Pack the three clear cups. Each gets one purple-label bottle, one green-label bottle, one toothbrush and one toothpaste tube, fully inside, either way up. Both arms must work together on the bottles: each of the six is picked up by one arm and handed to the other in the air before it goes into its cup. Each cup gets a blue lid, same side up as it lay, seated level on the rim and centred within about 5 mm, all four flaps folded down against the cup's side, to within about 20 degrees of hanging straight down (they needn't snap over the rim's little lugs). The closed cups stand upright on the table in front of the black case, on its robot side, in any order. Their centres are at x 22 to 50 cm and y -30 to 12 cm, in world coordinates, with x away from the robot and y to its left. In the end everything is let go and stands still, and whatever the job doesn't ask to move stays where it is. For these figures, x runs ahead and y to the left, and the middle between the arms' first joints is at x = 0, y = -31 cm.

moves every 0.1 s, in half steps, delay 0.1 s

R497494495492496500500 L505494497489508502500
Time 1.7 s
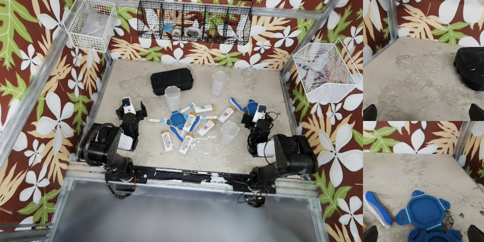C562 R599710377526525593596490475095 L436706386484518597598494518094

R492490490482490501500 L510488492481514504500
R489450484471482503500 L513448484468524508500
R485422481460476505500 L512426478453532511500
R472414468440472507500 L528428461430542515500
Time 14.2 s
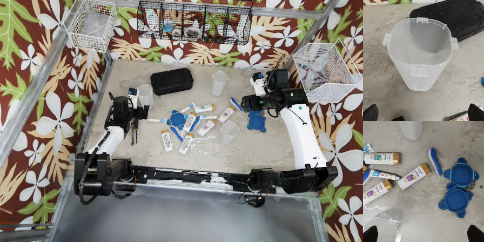C562 R577672365490586549598499522095 L451707380525559577596493474089

L533528433452466495491
L538518428451462499491
L544516421449458502491
L556522401440452505491
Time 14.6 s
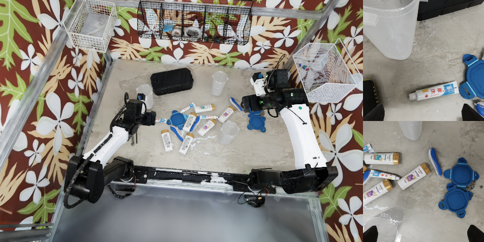C562 R577672365490586549598499522095 L461710369520575563598486486075

L559532387433444509491
L558536377428440517491
L551536373428438523492
L533526403447448522500
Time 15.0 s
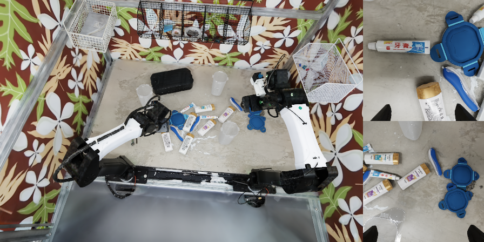C562 R577672365490586549598499522095 L478715352508593535599489507062

L522516431464458519500
L500506459481472515500
L494500476488482510500
L491498484493490507500
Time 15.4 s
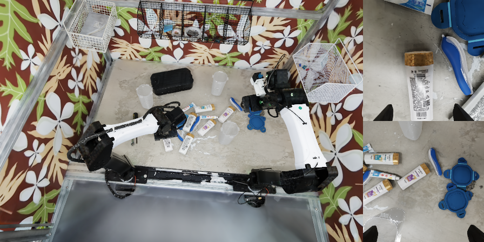C562 R577672365490586549598499522095 L481717345499597523597496523061

L492498488495494507500
L496496491497498506500
L498496491497498506500
L497498493497500506500
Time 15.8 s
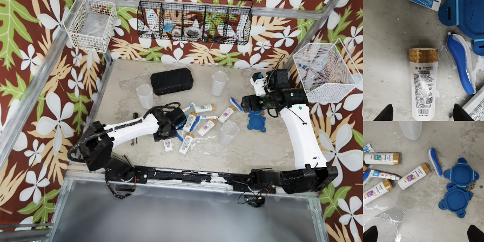C562 R577672365490586549598499522095 L481716344498598521597497525061

L497500495
L496502497
hold
hold
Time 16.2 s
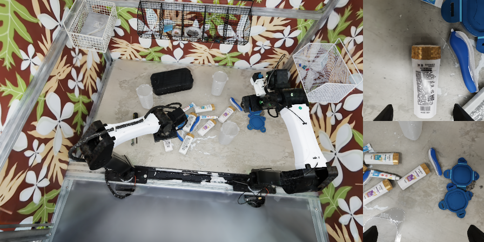C562 R577672365490586549598499522095 L481716343496598520597499525061

hold
hold
R481500494495494505495 L505510507504500499500
R462502486490488510495 L510520510505500497500
R419500476480474521491 L512546512505500495500
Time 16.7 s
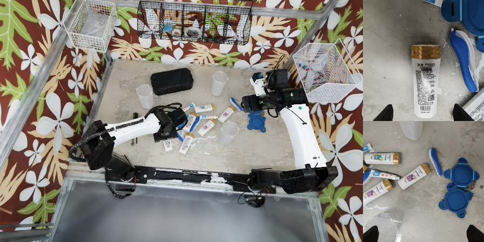C562 R576673364488587548597500524091 L481717344496598520597498525061

R384492467472464529491 L510570510
R353484461466456538491 L503582505
R338482454461452543491 L503578505502500498500
R342484453461454543491 L505554507504500499500
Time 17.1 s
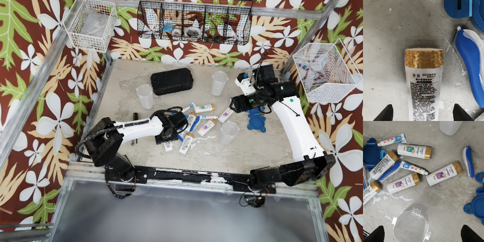C562 R559672362471590534590514541079 L481726344495598519597500525061

R352484453461458541491 L503536507
R389484462469468533491 L501520504504500499495
R420484470477478526491 L496514501502500500495
R457484479484488517491 L492510498502500502491
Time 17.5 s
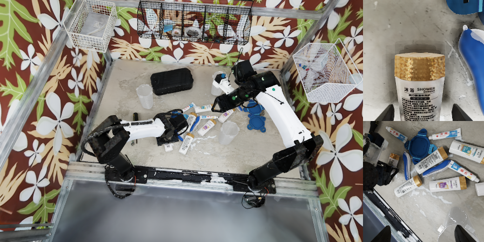C562 R538672358452587511576535555066 L482731344496598520597499525058

R478486486490494510491 L490510498502498502491
R488488489493498507491 L488510498502498502491
R492490490495498505491 L489510496500500502491
R492492490495498505494 L487498493499500504491
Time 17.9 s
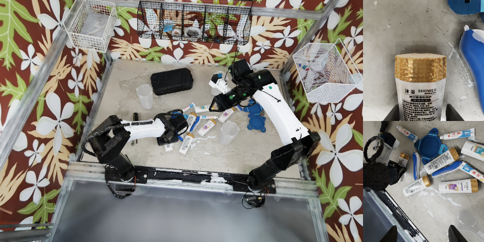C562 R535671357449585507573540555051 L482732344496598520597499525043

R492490490495498505500 L489488496499500504491
R493492493495498505500 L489464496499500504491
R495494495 L490440498502502502495
L520412510514510489495
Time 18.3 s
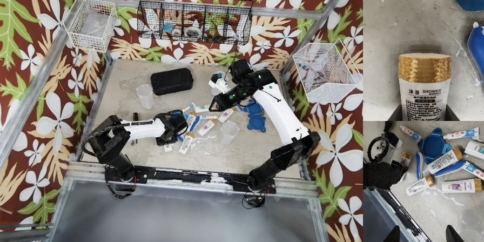C562 R534670356447584505572542555049 L481730343493598519597502525040

L547398521529520477495
L581392522550540463506
L608390523566554454500
L632388524584568447500
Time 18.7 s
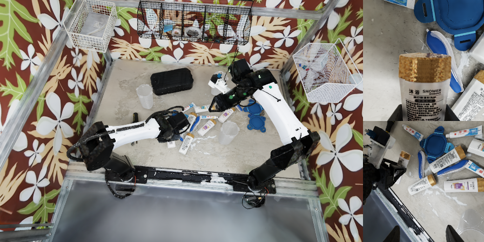C562 R534670356446584504572543555049 L491715344513593535598483508040

L647386529595572443500
L655384530604572447500
L663370532612572448500
L657358530613564451500
